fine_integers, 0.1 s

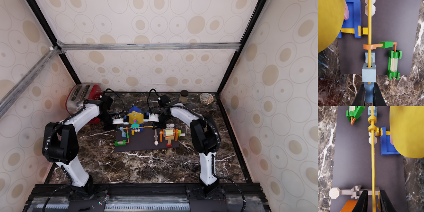R 350 -29 100, -4 55 -84, 100 5 -1, 17. L 333 205 108, 2 -25 -97, -100 -7 -1, 12. Camera -127 -56 885, 64 -1 -77, -1 -100 0
35027,-2853,9988,-18409,-19234,-5366,1688,33265,20484,10796,21695,-20169,2802,1222

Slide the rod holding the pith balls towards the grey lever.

34927,-2122,10376,-18137,-19354,-5656,1810,33265,20484,10796,21695,-20169,2802,0
